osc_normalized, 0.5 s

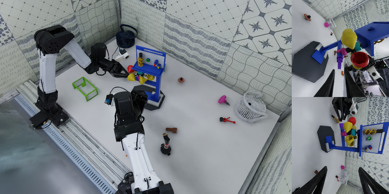R 242 -81 207, 80 40 -44, 47 4 88, 69. L 359 116 132, 18 -98 -5, -40 -12 91, 23. Camera -112 -423 856, 46 40 -79, 66 -75 0

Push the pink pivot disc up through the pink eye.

[0.264, -0.253, -0.092, -0.090, 0.133, -0.108, -0.59, 0.000, 0.000, 0.000, 0.000, 0.000, 0.000, 0.48]
